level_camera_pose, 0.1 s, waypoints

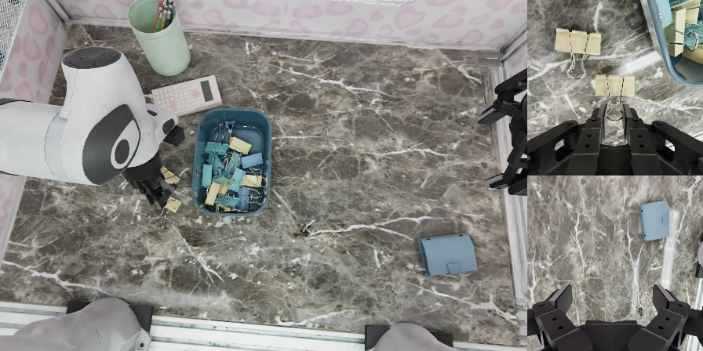R 316 442 163, -1 100 1, -6 1 -100, 85. L -219 675 145, -1 93 -36, 88 -17 -45, 17. Camera 754, 0 96 28, 100 0 0
R579610291499600501494501400085 L445669286499593464588483455017

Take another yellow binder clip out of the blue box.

L443672286497594465587486454000
